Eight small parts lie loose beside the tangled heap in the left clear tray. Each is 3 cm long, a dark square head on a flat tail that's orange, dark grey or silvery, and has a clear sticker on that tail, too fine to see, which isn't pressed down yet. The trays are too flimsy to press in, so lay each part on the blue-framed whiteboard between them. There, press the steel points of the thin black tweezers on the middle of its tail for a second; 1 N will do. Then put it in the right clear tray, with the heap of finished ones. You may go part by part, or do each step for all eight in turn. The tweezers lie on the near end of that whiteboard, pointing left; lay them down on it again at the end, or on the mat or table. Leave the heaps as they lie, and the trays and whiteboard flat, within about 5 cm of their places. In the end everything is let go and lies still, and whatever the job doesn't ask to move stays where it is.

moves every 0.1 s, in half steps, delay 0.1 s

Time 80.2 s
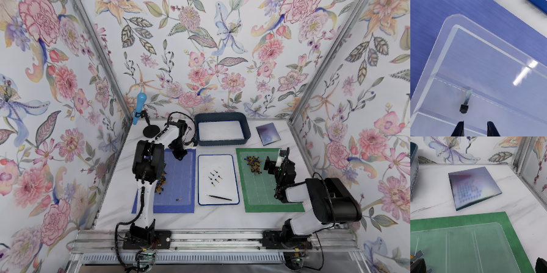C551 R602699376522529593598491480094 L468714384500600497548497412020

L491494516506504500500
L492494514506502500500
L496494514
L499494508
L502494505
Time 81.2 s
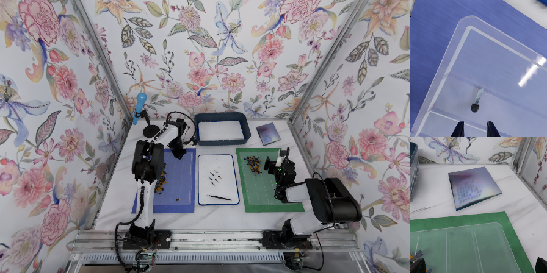C551 R602699376522529593598491480094 L467713387500600500546500411020

hold
L498506499
L496514500
L496516500
L495520496
L494526493
L494532489
L494532489
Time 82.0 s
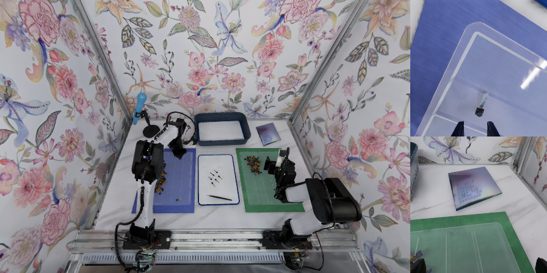C551 R602699376522529593598491480094 L467714388500600502547502411020

L494534489494500500500
L494530489494500500500
L494528489493500501500
L495526487493500501500
L495524485493500501500
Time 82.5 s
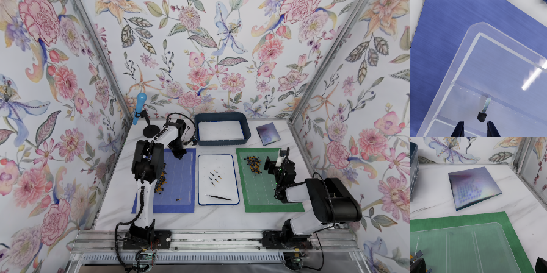C551 R602699376522529593598491480094 L467715388500600503547502412020

L495522485493500501500
L495522485493500501500
L496520488493500501500
L497514492
L500506496
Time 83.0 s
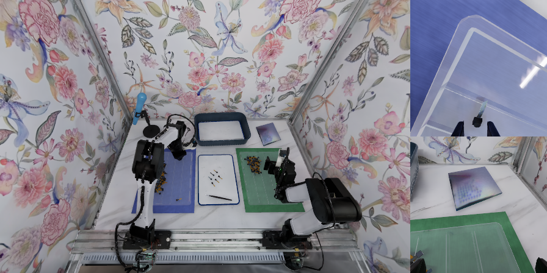C551 R602699376522529593598491480094 L466718387500600500547500412020

hold
hold
hold
L500498500501500498485
L500498500501500498486
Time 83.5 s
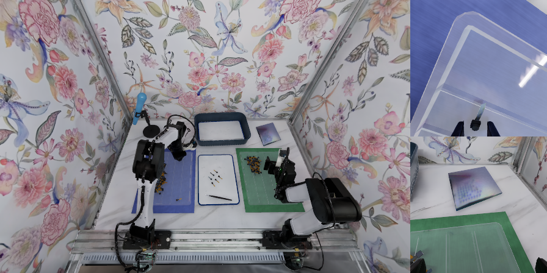C551 R602699376522529593598491480094 L466719387499600499547500412012

L500498500501500498494
hold
hold
hold
hold
hold
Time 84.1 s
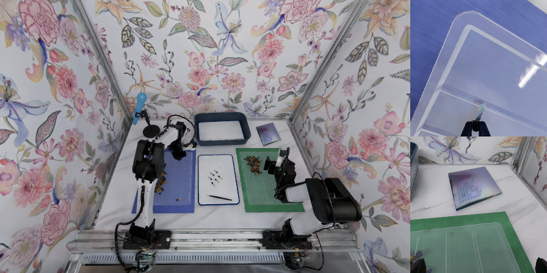C551 R602699376522529593598491480094 L466719387500600499547499412007

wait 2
L500484500
L500474500
L500460500
L500446500
L508436497502516501500
L519430495504532500500
L534430480504546500500
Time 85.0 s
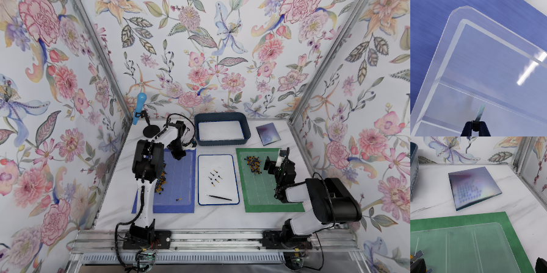C551 R602699376522529593598491480094 L466715386500600497543498410007

L547432470504554500500
L567444454504556500500
L574460442503556499500
L556474448500542500500
L555480451502540501500
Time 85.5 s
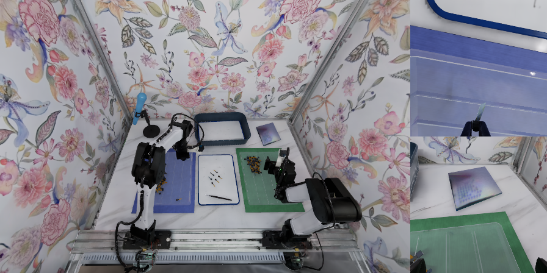C551 R602699376522529593598491480094 L476709377500600498513498401007

L561482452503540499500
L554480458504534500500
L563478457505538498500
L569478455508540497500
L557480461506536496500
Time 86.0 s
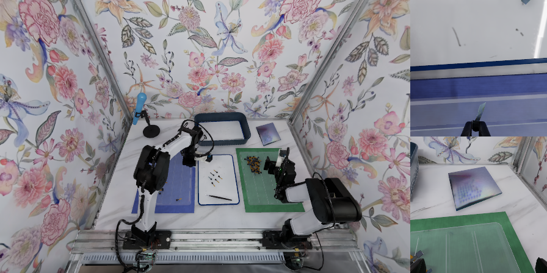C551 R602699376522529593598491480094 L486709368498600497490497401007

L562480456506538496500
L566480456506540496500
L556480460505534498500
L557490461503540497500
L549498466503540497500
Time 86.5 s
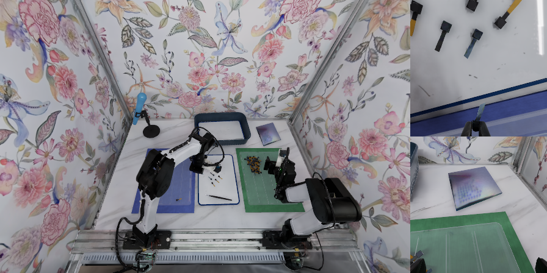C551 R602699376522529593598491480094 L498709358498600498467497406007

L538500472503534497500
L530506480503538497500
L528510486504542495500
L523506492504536495500
L519508495504536495500
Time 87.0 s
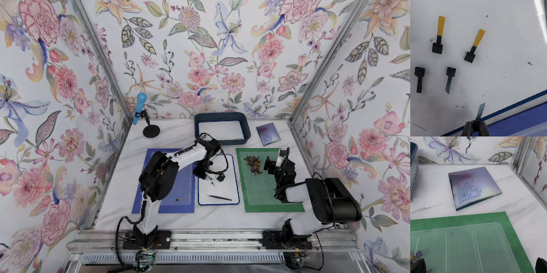C551 R602699376522529593598491480094 L501713354498600498447497415007

L517508501504534495500
L515510500503532497500
L513510499503530497500
L513510499501522498500
L512514496500516500500
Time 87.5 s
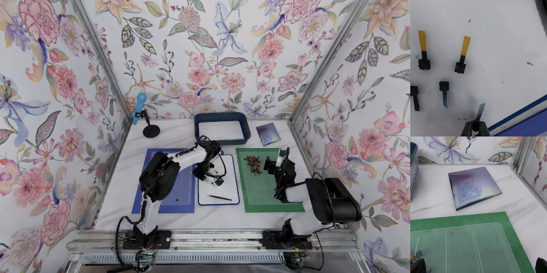C551 R602699376522529593598491480094 L502716355499600500434499425007

L512516496500510500500
L511516494500506500500
L509512493
L509508493
L510506496
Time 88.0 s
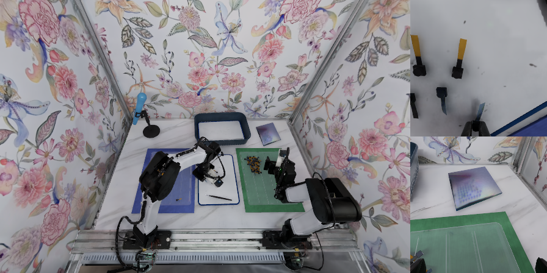C551 R602699376522529593598491480094 L502717355500600501433501426007

L509506493
L509506493
L507506494
L503504497
hold
